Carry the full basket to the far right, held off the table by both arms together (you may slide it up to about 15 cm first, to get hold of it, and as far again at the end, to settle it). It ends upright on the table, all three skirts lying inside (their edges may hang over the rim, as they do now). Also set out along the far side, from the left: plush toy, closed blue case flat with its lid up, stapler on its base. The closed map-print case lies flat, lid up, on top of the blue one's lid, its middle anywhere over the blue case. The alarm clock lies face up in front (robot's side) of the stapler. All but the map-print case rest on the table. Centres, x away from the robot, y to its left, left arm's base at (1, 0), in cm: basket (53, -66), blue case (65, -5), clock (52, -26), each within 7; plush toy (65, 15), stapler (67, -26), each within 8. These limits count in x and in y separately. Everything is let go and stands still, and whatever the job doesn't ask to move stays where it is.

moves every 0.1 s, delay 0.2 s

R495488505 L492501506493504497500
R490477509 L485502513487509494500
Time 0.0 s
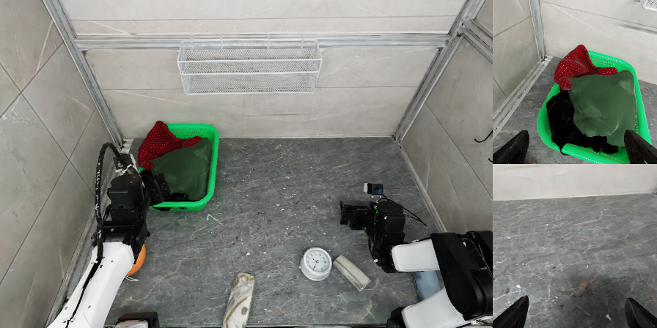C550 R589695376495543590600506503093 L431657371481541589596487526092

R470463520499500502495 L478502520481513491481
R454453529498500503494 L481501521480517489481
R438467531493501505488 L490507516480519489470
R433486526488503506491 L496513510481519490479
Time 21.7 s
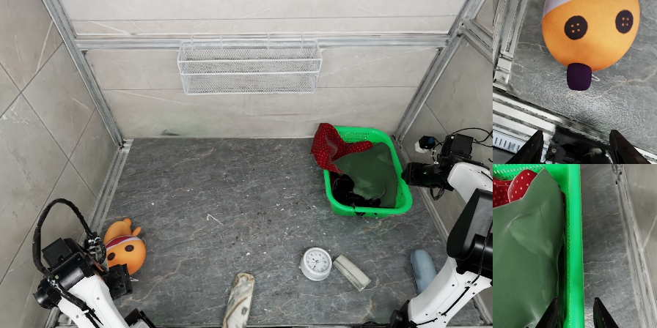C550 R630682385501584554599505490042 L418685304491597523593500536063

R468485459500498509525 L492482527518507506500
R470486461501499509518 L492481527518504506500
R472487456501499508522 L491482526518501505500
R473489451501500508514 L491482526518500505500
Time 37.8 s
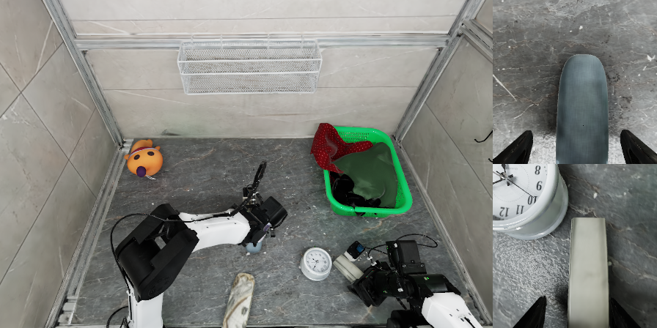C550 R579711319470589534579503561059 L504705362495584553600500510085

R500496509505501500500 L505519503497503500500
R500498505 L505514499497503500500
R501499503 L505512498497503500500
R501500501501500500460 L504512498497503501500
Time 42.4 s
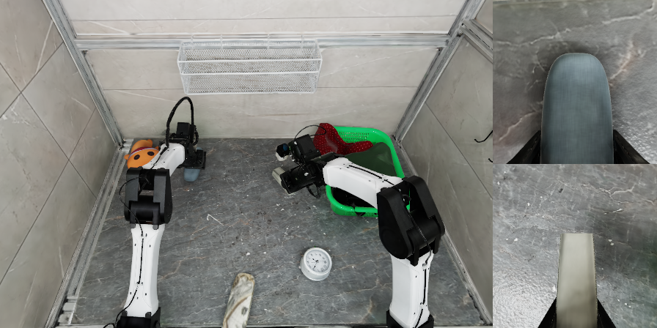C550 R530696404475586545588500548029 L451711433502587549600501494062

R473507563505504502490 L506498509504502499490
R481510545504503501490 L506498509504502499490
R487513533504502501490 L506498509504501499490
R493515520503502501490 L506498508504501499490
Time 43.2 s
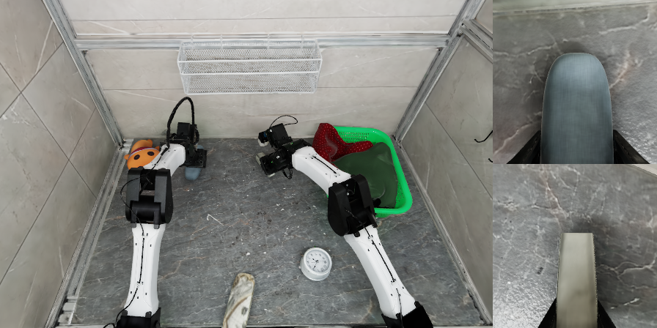C550 R520710425476585546589500546029 L452712435503585552600500493062

R496497510505501502490 L500498501
R497497510505501502490
R497497509505501502490
R497497509505501502490
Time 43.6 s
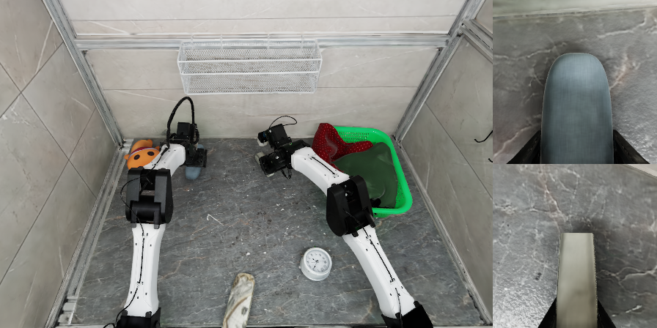C550 R520710426476585548589500545029 L452711435504585553600500493062

R497497508504501501490
R498497506503501501490
R499498504
R499498504
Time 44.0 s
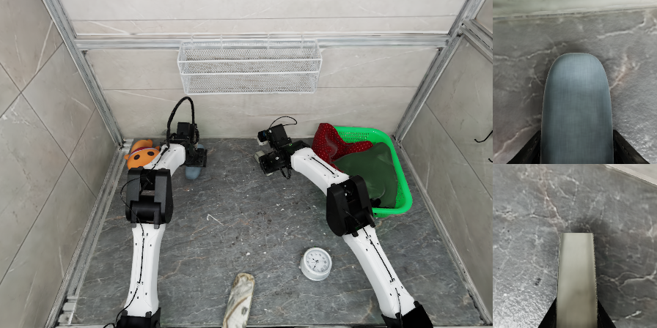C550 R520710428475583550589500545029 L452711435504585553600500493062

R499498503
R499498502
R499499502
hold
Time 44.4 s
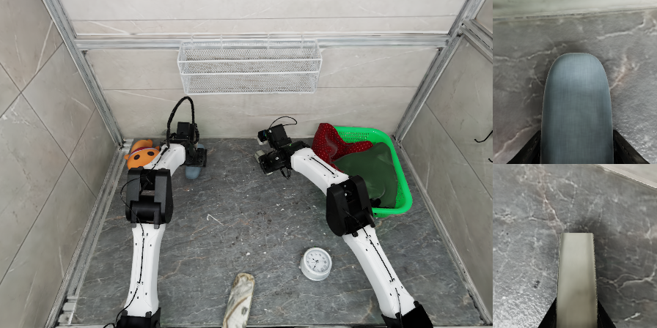C550 R520710428475583551590500545029 L452711435504585553600500493062

hold
hold
hold
R500498499500500500533 L500499499500500500531
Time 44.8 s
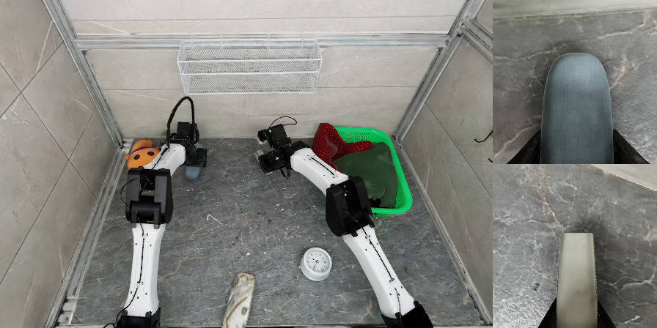C550 R519710429475582551590500544029 L452711435504585553600500493062

R500498499500500500533 L500498499500500500531
R500497499500500500528 L500498499500500500527
R500497499 L500497500
R502487494 L500488494
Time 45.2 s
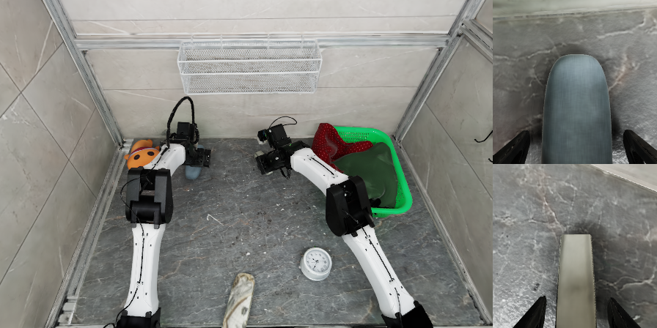C550 R519710429475582551590500544060 L452711435504585552600500493091

R505477489499500499500 L499479488499500500500
R510460477498500499500 L500463474497500500500
R512436468499499499500 L500445462497500500500
R513431454501498500500 L508446445
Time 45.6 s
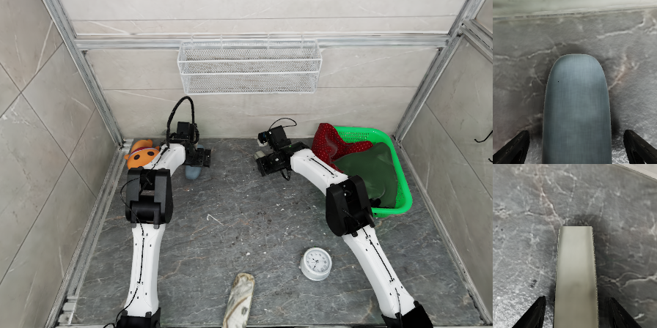C550 R521712426477585548590499544061 L452710433504586551600500493091

R512439445502497501500 L516457433501501500500
R513461432501495501500 L523478422501502500500
R512477428501495500500 L526490424502502499500
R512484433501495500532 L523493427503500499500
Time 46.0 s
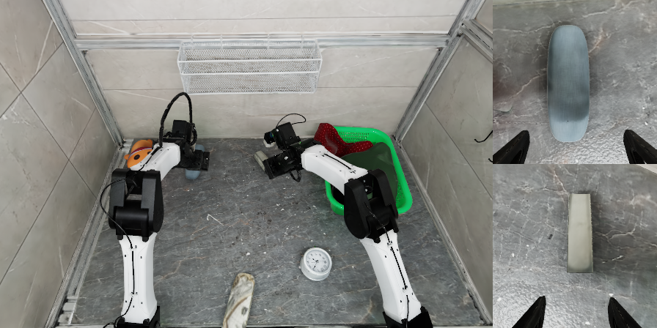C550 R528697405478587544588499547061 L457697409506588547599499488091

R511482442502495501532 L520490430505499499500
R509478457504496502516 L519487431506498500500
R509479464504497502500 L520487430506498500500
R512482458503497502500 L519490428505498500500
